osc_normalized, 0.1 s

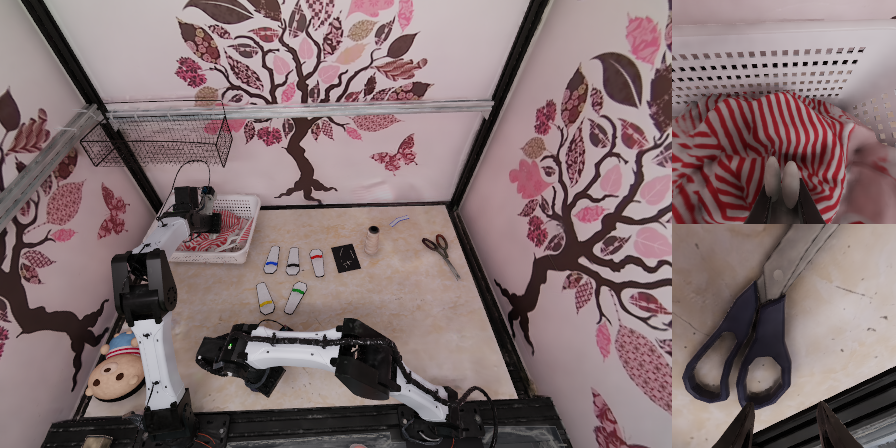R 101 116 57, 6 -5 -100, -55 -83 1, 47. L 591 332 100, 65 -10 -76, -14 -99 1, 17. Camera -128 -49 894, 66 -3 -75, -4 -100 0

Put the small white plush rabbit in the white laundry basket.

[0.000, 0.001, -0.047, 0.000, 0.000, 0.000, 0.42, -0.004, 0.000, -0.003, 0.000, 0.000, 0.000, 0.04]
